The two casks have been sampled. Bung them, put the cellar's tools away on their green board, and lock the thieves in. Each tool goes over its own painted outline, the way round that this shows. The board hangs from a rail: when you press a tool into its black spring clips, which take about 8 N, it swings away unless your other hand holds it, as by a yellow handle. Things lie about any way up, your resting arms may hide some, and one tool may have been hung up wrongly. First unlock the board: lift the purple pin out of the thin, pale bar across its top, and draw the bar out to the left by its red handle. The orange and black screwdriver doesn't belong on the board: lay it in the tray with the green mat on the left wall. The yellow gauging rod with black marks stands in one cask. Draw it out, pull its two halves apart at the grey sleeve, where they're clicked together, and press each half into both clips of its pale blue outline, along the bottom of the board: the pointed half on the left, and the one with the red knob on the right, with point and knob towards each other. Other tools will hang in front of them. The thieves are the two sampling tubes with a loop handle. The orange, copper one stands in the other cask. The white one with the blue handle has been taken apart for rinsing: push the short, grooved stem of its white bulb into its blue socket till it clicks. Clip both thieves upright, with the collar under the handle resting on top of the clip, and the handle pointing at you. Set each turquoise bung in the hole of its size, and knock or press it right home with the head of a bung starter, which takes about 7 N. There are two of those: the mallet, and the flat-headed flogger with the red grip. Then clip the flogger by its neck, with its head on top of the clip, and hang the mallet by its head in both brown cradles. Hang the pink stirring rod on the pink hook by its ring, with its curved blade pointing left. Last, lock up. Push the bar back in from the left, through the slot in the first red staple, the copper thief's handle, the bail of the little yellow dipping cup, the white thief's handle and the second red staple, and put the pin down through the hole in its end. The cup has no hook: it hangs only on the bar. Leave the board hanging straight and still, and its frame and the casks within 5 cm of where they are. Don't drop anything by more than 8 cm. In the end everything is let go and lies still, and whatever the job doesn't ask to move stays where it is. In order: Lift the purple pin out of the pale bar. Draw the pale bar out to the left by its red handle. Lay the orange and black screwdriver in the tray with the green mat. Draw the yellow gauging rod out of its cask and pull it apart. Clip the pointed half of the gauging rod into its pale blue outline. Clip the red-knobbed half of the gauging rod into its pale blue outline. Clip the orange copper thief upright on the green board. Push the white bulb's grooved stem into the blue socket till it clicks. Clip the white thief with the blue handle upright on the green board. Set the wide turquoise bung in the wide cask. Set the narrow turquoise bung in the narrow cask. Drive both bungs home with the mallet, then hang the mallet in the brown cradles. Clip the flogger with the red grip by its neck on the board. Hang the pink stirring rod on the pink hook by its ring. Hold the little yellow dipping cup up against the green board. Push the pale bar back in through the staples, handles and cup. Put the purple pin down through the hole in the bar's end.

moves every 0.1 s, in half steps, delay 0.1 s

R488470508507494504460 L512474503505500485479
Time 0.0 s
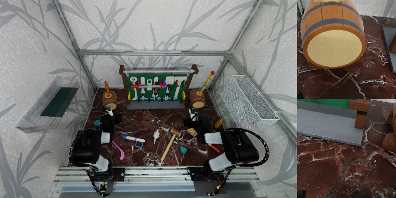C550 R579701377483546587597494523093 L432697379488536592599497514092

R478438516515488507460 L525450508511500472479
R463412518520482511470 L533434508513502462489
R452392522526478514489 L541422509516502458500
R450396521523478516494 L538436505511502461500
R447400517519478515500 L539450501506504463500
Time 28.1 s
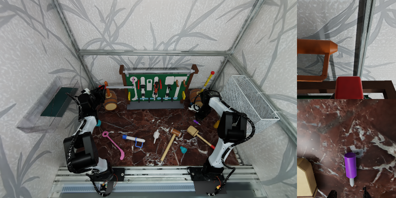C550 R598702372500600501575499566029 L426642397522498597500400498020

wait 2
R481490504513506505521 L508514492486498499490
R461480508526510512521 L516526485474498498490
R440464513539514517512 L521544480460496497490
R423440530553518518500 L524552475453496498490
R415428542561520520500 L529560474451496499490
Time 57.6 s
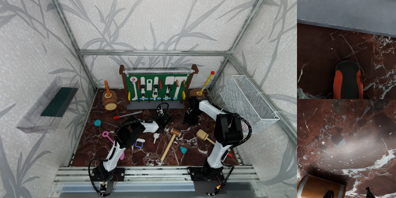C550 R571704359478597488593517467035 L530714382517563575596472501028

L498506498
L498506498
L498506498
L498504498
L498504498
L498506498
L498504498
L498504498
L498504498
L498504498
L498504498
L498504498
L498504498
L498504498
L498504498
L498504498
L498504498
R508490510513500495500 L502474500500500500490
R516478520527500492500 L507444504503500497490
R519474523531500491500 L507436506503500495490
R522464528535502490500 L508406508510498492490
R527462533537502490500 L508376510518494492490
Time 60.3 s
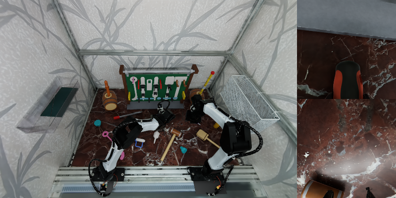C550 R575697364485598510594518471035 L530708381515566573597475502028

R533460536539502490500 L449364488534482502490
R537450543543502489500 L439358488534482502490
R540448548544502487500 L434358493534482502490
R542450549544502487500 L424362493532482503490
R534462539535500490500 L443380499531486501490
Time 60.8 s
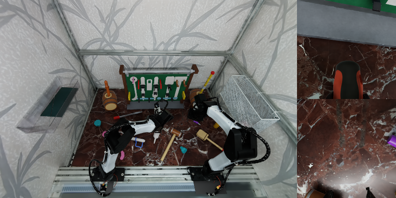C550 R579690368489595528595519473035 L520697376507562578598481506028

R536458541537502490500 L440382501529486500490
R537454543540502488500 L432384501528486502490
R543444547544502485500 L416378499526486504490
R536450541538502488500 L431384505526486502490
R542438549544502485500 L417374506526486502490
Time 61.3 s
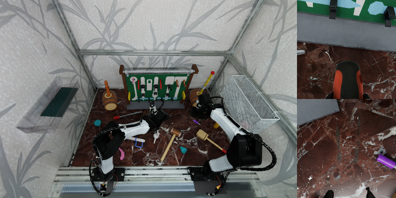C550 R584685372494590544595518476035 L510688374502559581599485508028

R549428556553502485500 L402370500525486506490
R543438547546504488500 L412388500523486505490
R547424554553504485500 L405374501526486504490
R550414559557502484500 L400372500523488505490
R555412558559504483500 L393372500523488507490
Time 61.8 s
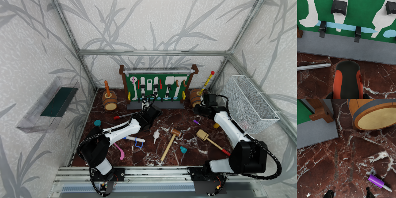C550 R590676378499578562596517480035 L495674373496555584599489512028

R553408555557504482500 L399368502523488505490
R545408553557502484500 L414374499521492505490
R537422545548502486500 L439398498518496504490
R538424541546502486500 L441390499520496502490
R536420541548502486500 L438380500523496499490
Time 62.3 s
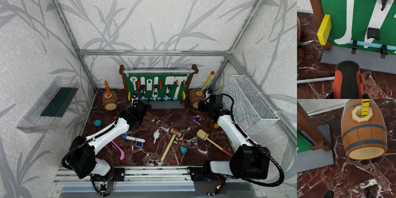C550 R596668384504563577597515483035 L480664374489553584599496516028

R540412542552504487500 L428366500525496498490
R533416536548502488500 L440372501526496496490
R531414536550502489500 L441374499525496498490
R533412536552502487500 L437378496522498501490
R535408537555502486500 L425376495522496503490
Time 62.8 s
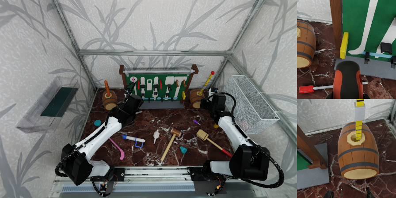C550 R601663389508549587598512484035 L469653375486552584598498518028

R530414531550502489500 L438382494524496501490
R525414532550500489500 L441378491527498500490
R525420534550500487500 L439378490524498501490
R527422537552500487500 L427370489524498503490
R524432530546500488500 L439378488526498502490
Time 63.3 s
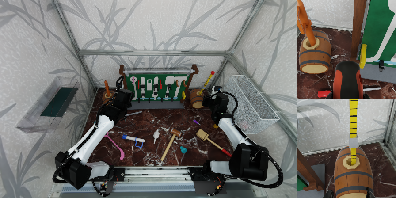C550 R605656393511532594598510485035 L456643376482552584598501520028

R522434532550500487500 L437390496521500505490
R521430535555502486500 L429404506514500509490
R519434535555502486500 L429410513512498511490
R519436535546502488500 L430408509514500511490
R519432535541502491500 L434410499514502511490
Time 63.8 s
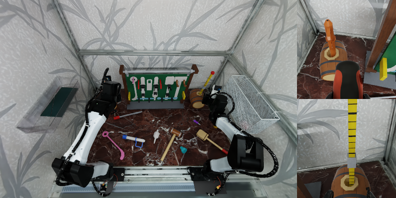C550 R607655399511517598599508487035 L444635377479552583597504523028

R518430537537502492500 L424400493516502512490
R516428528532502493500 L446404492520502511490
R514420518532502493500 L449406490518504510490
R515418507530502493500 L445410491516504512490
R513422505528502494500 L424400491517500514490
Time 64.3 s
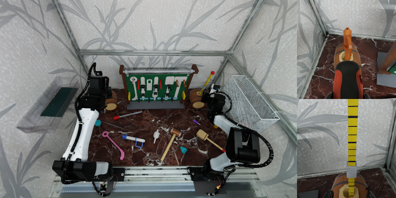C550 R607655404511512599599508488035 L430629378477555580597509522028

R514428503528502494500 L416398489517500516490
R514430503526502494500 L421400486516504518490
R510438502524502495500 L423404487514504518490
R504450501519500496500 L423408485514506520490
R500466500513500497500 L426410483512506519490
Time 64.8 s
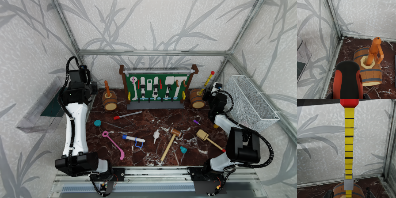C550 R609650405513505599599507487035 L413621377473556578596513525028

R500480498509500498500 L424414481512506521490
R500490498 L426416481511506523490
R500496498 L425422479509506525490
L427424479509506525490
R500504498 L425430479506508526490
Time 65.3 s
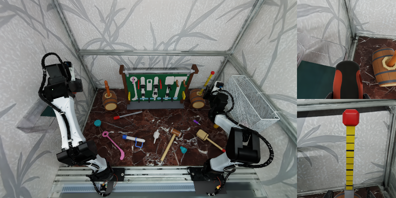C550 R609646405512499599599506488035 L395616375470558576595518524028

R500504498 L425436477504508528490
R500506498 L428440475502508527490
R500504498 L430450476498508528490
R500504500 L432458476495508532490
R500504500 L453452481502508537490
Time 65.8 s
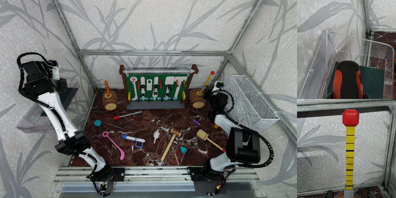C550 R609646405512499599599506488035 L375615373466561571594527521028

R500504498 L473440484509508541490
R500504498 L489446493514506536490
R500504500 L492438500523504536490
R500504500 L489444504525502532490
R500504500 L486446509524500530490
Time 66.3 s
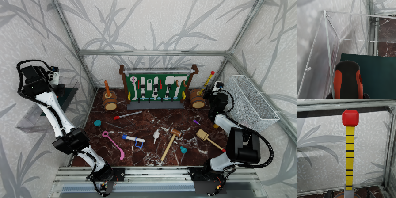C550 R609646405513499599599506488035 L371626372468568567594530514028

R500504500 L481448512524500528490
R500504500 L483438511524498528490
R500504500 L489436504521498525490
R500504500 L495444497517498522490
R500504500 L497452493514498520490
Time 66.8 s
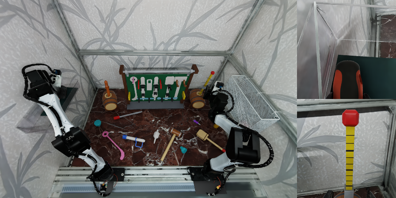C550 R609646405513499599599506488035 L369631375468566568594532514028

L498458491511498517490
L498464491509498514490
L498470491508498512490
L498476491506498512490
L500482492504498511490
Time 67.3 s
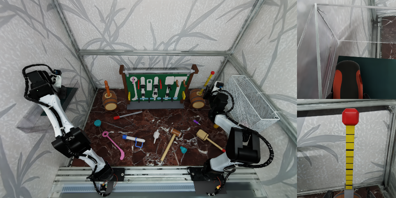C550 R609646405513499599599506488035 L369631375467565568594533514028

L498486491504498509490
L498484491502498509490
L498484491502498509490
L500484492502498509490
L498484491502498509490
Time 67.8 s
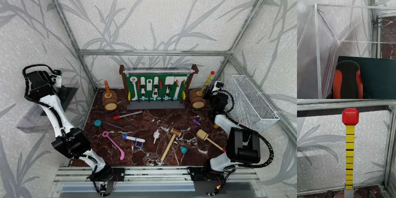C550 R609646405513499599599506488035 L369631375467565569593533514028

L498484491502498509490
L498484491502498509490
L498486491503498507490
L498486491503496507490
L500486492501496506490
L499486494
L499486494
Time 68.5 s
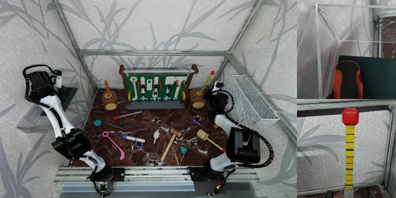C550 R609646405513499599599506488035 L369631375465564569593535514028

L503488497
L503486497
L504488499
L504488499
L504488499
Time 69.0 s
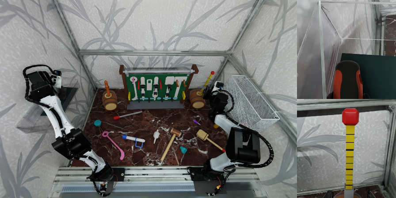C550 R609646405513499599599506488035 L368631374464564568592536515028

L502488500
L502488500
L502488502
L501488504
L499488504
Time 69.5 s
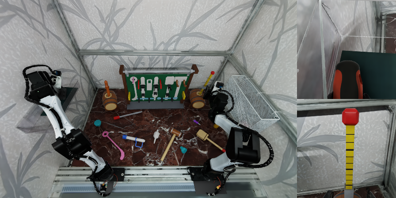C550 R609646405513499599599506488035 L369631373464565567592536515028

L499488504
L499490506
L499490506
L499492506
L499492506
L499492506
L499492506
L499494504
L499496504504502501514
L500498502502502500514
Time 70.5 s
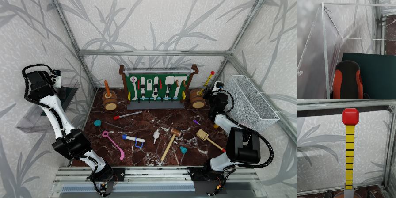C550 R609646405513499599599506488036 L368630374463564568592536516028

L502500500500500498513
L502506498
L500508498
L501508496
L500508498
L500508498
L500508498
L502510498
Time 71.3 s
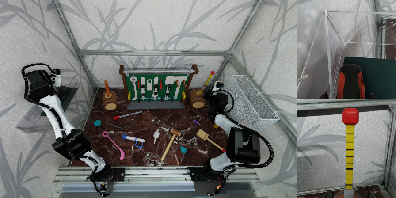C550 R609646405513499599599506488036 L369628375463562569592537516041

L500510498
L500508498
L498506500
L500506500
L498504502
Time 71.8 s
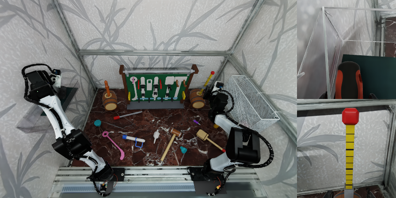C550 R609646405513499599599506488036 L369629374464563569592536515041

L498504502
L498504502
L498504502
L498504502
L498504502
L500504502
L500504502
L498504502
L498504502
L498504502
L498504502
L498504502
L498504502
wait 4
R504500519502498500500 L505482489502500502500
R507498541504496501500 L511462480503502505500
R509496559506494499500 L518446467
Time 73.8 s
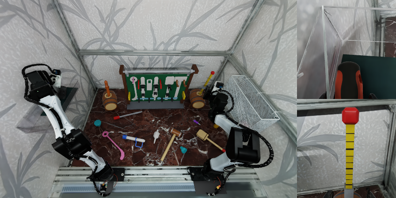C550 R609649406512501599599506488036 L369629374464563569592536515041

R510480566511494498500 L521438460
R505464548513496499500 L519452463
R503456542515496499500 L521464462498502500500
R502458537513498499500 L523470464
R501464539511498498500 L522468466497504497500
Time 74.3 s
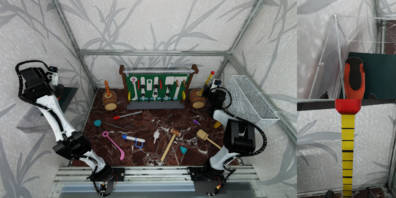C550 R611650415511501599599506489036 L371621370462562569591537517041

R501472531508498500500 L518480473
R501476525506498499500 L515488479495504497500
R499478522506498499500 L512500482493504496500
R499478522506498499500 L510496484495504497500
R499482522 L510492482
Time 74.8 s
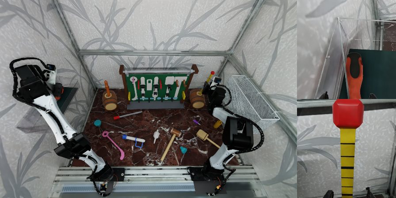C550 R611648419511499599599506490036 L373616367463562569592537517041

R499482522 L510488482
R498480520 L510490484
R498478518506498499492 L507496489
R497480514504498499492 L504502491
R497482514504498499495 L504506493
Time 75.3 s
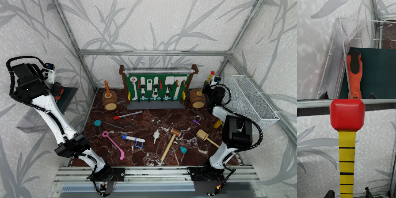C550 R612648421511499599599506490029 L374613365463562569592536517041

R497482512 L503504495
R497482512 L503502495
R496486509 L503502495
R497494505502498500471 L503500495
R497502503500498500471 L503500497
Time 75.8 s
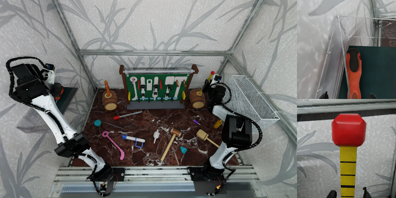C550 R612646422510496599599506490020 L374614364464563569592536516041

R498504502500500500489
R498504502500500500490
R500504500500500500490
hold
R500504500
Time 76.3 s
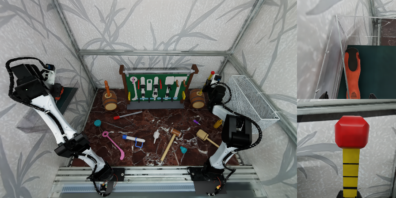C550 R612646422510496599599506491011 L374614364465563569592536515041

hold
hold
hold
hold
R500504500
R500504498
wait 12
R500498500 L508500500500504502500
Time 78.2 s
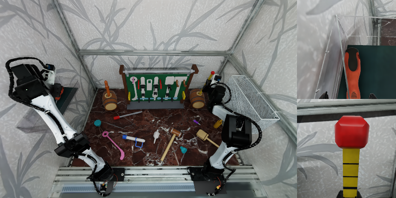C550 R612646422510495599599506491011 L374614364464563569592536515041

R502494500 L515500499499506504500
R502490500 L520500501499508504500
R500486500 L522498503501510506500
R500482500 L523496507501512506500
R500478500 L522496511501514506500
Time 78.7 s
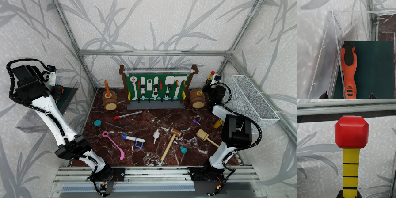C550 R612646422510495599599506491011 L376615362465565568592536513041

R502476498 L521496515503514507500
R500476500 L517498516501512506500
R500476500 L513496515501508504500
R500476500 L509492516503506505500
R500476498 L505492513503506505500
